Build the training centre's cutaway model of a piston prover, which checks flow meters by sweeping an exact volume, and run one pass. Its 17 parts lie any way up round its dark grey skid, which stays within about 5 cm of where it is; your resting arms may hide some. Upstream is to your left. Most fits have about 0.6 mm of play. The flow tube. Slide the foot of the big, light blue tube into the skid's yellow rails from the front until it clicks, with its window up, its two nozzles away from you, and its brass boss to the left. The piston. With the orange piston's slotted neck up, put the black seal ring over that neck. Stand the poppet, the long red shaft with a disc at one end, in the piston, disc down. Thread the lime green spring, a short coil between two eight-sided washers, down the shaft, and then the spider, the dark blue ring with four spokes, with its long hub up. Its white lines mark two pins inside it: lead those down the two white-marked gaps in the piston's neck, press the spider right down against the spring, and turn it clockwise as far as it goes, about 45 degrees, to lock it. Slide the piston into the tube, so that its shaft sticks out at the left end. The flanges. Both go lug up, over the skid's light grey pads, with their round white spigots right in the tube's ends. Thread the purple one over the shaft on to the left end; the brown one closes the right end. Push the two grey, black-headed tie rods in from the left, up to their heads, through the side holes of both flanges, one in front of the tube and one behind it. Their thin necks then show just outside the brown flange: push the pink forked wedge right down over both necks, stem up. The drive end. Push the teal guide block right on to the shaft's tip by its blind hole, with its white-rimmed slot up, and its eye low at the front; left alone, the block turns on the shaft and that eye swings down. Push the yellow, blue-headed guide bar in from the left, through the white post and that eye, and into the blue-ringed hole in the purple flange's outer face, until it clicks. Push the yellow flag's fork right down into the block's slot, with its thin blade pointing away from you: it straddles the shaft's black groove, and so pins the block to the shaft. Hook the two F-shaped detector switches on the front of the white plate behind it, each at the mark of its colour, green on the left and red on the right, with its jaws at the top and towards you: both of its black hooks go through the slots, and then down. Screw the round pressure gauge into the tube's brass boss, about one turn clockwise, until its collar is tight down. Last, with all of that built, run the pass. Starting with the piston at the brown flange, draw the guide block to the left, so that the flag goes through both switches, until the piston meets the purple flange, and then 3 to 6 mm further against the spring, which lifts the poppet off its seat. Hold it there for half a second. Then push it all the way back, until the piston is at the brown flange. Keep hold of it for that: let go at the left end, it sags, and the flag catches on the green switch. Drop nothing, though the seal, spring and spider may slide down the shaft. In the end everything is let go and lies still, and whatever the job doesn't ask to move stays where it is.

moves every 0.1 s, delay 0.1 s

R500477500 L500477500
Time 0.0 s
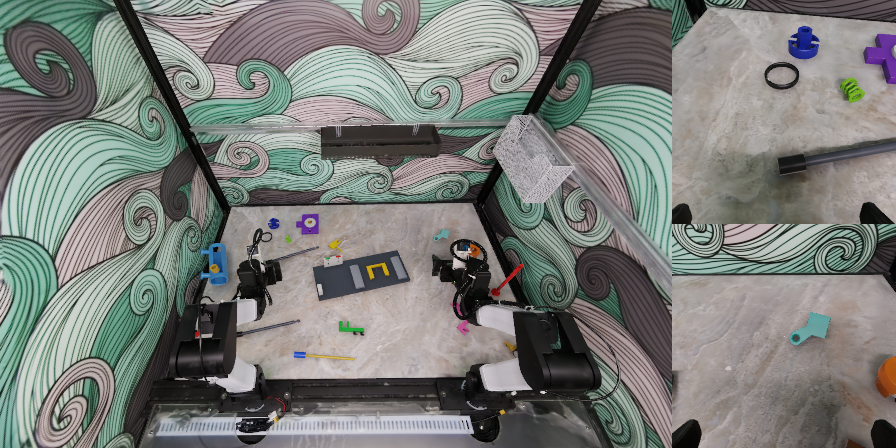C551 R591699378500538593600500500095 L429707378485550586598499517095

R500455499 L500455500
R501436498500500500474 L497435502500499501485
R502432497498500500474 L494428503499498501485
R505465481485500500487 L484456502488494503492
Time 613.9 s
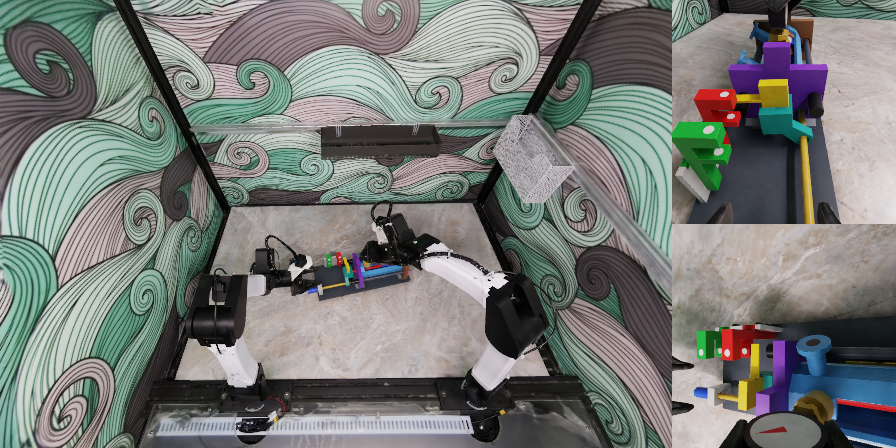C551 R520691374452578541587546516042 L482704363593530523523501403048

R501502504500529502500
R501502504500529503500
R501502503501529503500
R501502503501530503500
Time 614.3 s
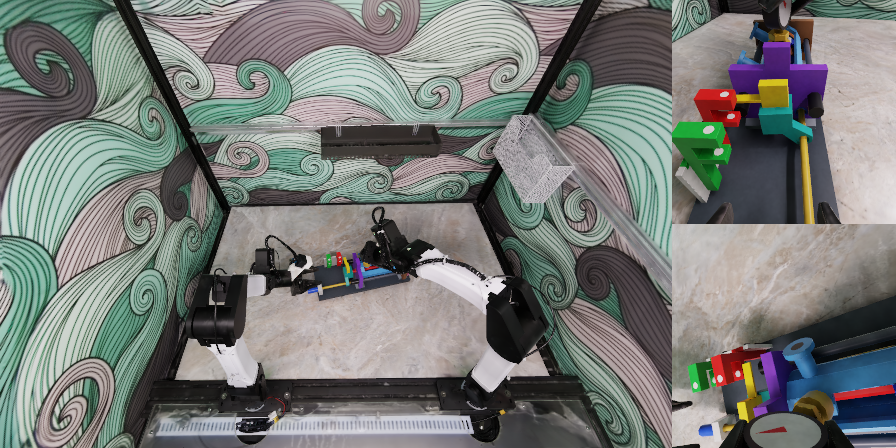C551 R520691374465578552589546491042 L482704363593530523523501403048

R501502504501530502500
R501502504501530502500
R500502504500530502500
R500501504500530502500
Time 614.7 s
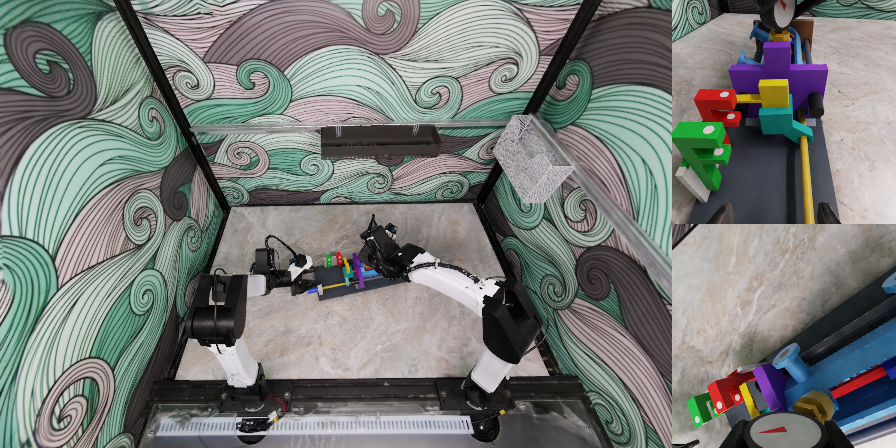C551 R521691374480577560583546468042 L482704363593530523523501403048

R501501503500530502500
R501502503501530502500
R501501503502530502500
R501501503502530502500
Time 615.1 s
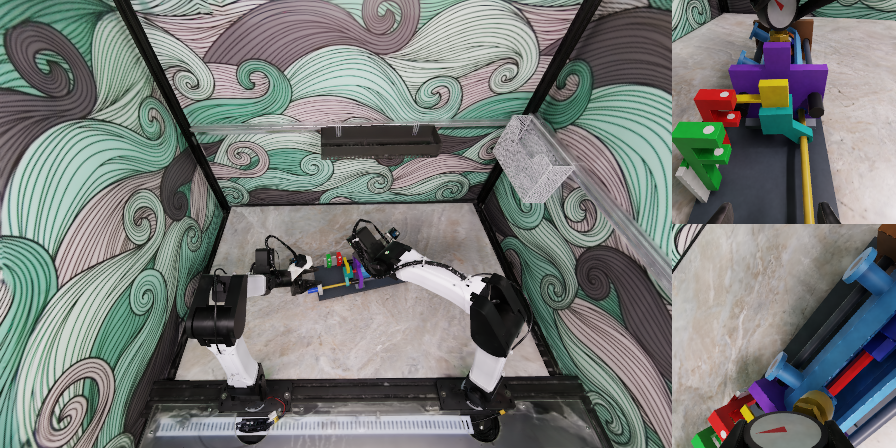C551 R521691374498578563570546446042 L482704363593530523523501403048

R501502502502530501500
R501501502502530501500
R501501502503530501500
R501501502503522502500
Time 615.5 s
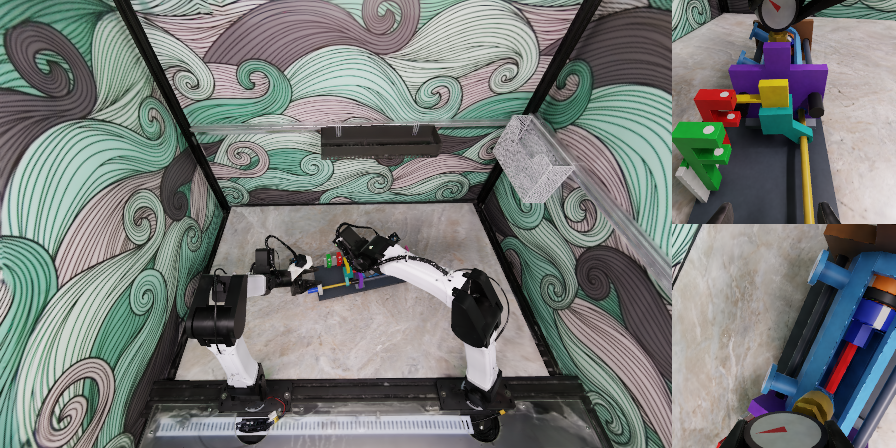C551 R521691375516579560553544428042 L482704363593530523523501403048

R501501501504514502500
R500500501504507501500
R499500502504504500500
R499500503503502498500
